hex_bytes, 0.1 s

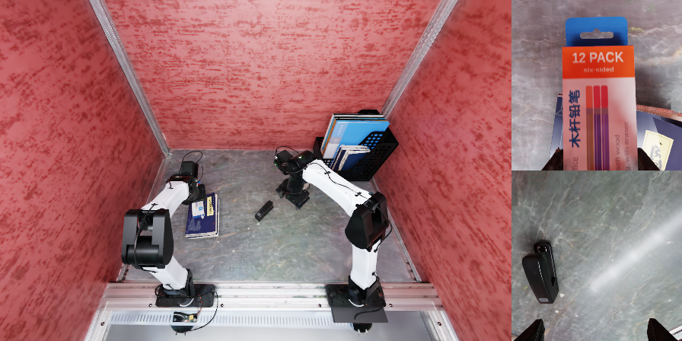R 145 726 428, -2 100 0, 72 1 -69, 69. L -256 793 487, -9 93 37, 97 -1 24, 47. Camera 883, 1 78 63, 100 -1 0

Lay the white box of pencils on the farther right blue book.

8008008008008008003957A87F87EA80C81F7D69A7
